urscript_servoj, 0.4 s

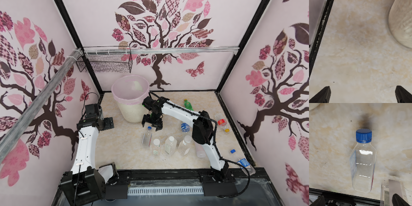R joints 50 128 118 -70 -15 61, 273 85 128, -10 30 -95, -19 -94 -28, 84. L joints 14 62 55 -52 1 0, 262 371 189, 50 13 -86, 25 -97 0, 83. Camera -153 53 868, 66 0 -75, -2 -100 -1
servoj([0.8696, 2.2305, 2.0562, -1.2242, -0.2693, 1.0666]) # right
rq_move(14) # right
servoj([0.2516, 1.0823, 0.9637, -0.9149, 0.0107, 0.0081]) # left
rq_move(17) # left

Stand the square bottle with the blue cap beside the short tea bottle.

servoj([0.8647, 2.2336, 2.0273, -1.2159, -0.2726, 1.0621]) # right
rq_move(11) # right
rq_move(15) # left
